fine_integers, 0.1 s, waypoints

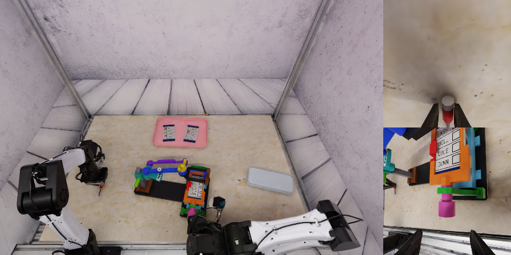R 88 -86 135, 60 39 -70, -14 -81 -57, 55. L 294 359 19, 0 1 -100, 5 -100 -1, 16. Camera -133 -67 892, 66 0 -75, 0 -100 0
8787,-8626,13454,-24564,4270,-7706,5528,29379,35922,1858,-31262,-731,42,1641

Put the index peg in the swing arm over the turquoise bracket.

8841,-8691,13438,-24525,4313,-7679,5576,29275,35825,2476,-31296,-736,219,0
